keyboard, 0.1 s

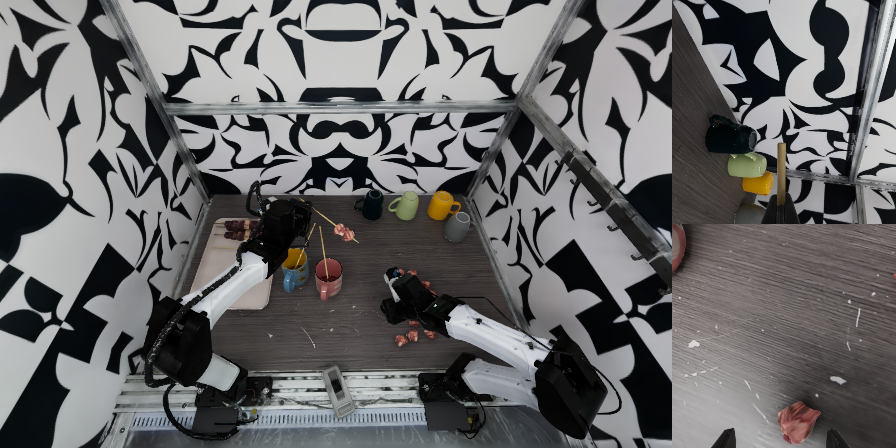R 178 845 348, -28 86 44, 92 10 38, 52. L -76 629 571, 32 26 91, 17 -96 21, 3. Camera 909, 1 78 62, 100 -1 0

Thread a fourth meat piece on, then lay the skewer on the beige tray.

R> f2 s1 k1 q1 l1 x1 L> x3
